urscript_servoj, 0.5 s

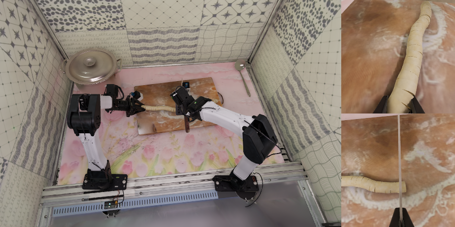R joints 45 96 72 -35 26 34, 341 -64 134, 63 2 -78, 6 -100 2, 3. L joints 0 116 61 -11 57 62, 390 161 34, 22 -85 -48, -97 -26 1, 26. Camera -185 20 944, 51 -1 -86, 1 -100 2
servoj([0.7877, 1.6691, 1.2563, -0.6153, 0.4555, 0.5941]) # right
rq_move(246) # right
servoj([-0.0016, 2.0163, 1.0563, -0.2005, 0.9923, 1.0889]) # left
rq_move(181) # left

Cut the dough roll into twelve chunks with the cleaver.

servoj([0.7998, 1.6864, 1.2583, -0.5986, 0.4611, 0.6043]) # right
rq_move(255) # right
rq_move(183) # left
